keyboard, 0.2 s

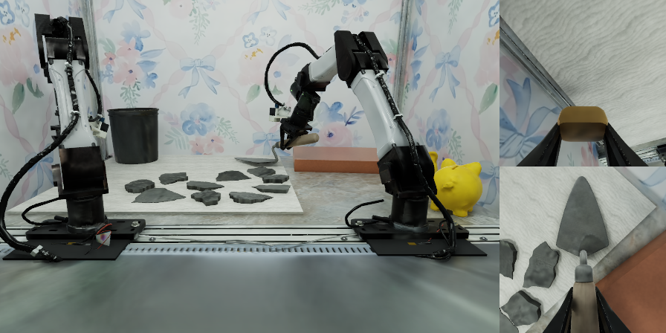R 123 190 1106, -36 89 27, 68 5 73, 27. L -513 196 961, 0 100 1, 85 0 -52, 51. Camera 275, 0 23 97, 100 0 0

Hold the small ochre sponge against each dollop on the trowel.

R> a1 r10 w2 i1 x27 L> f1 x12
